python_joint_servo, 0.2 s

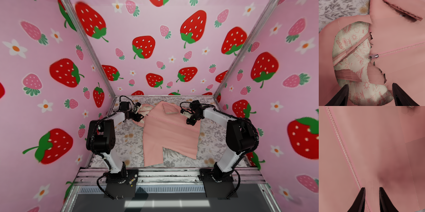R joints 15 106 73 -44 -8 -36, 369 -188 67, 18 20 -96, 78 -63 2, 23. L joints 1 107 65 -15 29 28, 436 235 78, 48 -48 -73, -60 -79 12, 67. Camera -52 63 799, 64 0 -77, -1 -100 0
right.servo_j([0.259, 1.855, 1.278, -0.765, -0.140, -0.633])
right.gripper.move(0.023)
left.servo_j([0.020, 1.861, 1.127, -0.264, 0.508, 0.480])
left.gripper.move(0.067)

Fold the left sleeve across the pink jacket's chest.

right.servo_j([0.378, 1.666, 1.138, -0.659, -0.152, -0.474])
right.gripper.move(0.026)
left.servo_j([0.125, 2.010, 1.323, -0.236, 0.670, 0.653])
left.gripper.move(0.074)
